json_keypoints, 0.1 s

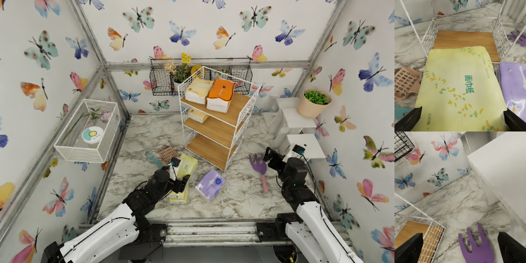R 296 -318 196, 94 -11 -32, -25 -88 -41, 89. L 223 139 162, 73 -47 -49, -53 -85 1, 75. Camera -118 60 878, 63 0 -77, -1 -100 -1
{"right": {"points": [182.6, -304.0, 233.6, 309.0, -269.7, 218.2, 282.2, -365.6, 173.0]}, "left": {"points": [134.9, 195.6, 221.3, 197.8, 99.1, 163.1, 248.2, 179.2, 161.9]}}

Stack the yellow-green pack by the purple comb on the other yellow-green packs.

{"right": {"points": [182.6, -304.0, 233.8, 309.0, -269.7, 218.5, 282.2, -365.6, 173.2]}, "left": {"points": [105.1, 202.8, 220.4, 195.1, 135.8, 159.2, 216.7, 221.0, 161.0]}}
